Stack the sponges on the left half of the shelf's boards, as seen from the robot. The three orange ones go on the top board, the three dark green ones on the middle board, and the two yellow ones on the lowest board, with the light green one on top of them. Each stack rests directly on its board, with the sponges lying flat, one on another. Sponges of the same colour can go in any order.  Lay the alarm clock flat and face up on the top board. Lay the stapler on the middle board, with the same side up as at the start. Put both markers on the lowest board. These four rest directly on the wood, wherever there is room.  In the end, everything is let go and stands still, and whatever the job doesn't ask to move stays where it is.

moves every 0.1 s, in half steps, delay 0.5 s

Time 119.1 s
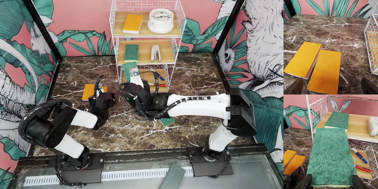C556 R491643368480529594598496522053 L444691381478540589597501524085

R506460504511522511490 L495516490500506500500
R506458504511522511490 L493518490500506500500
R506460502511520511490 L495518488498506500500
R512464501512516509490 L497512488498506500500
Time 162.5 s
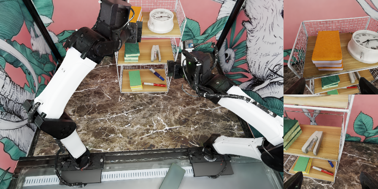C556 R540625382482534592598501519087 L487590390516533593599500483080

done
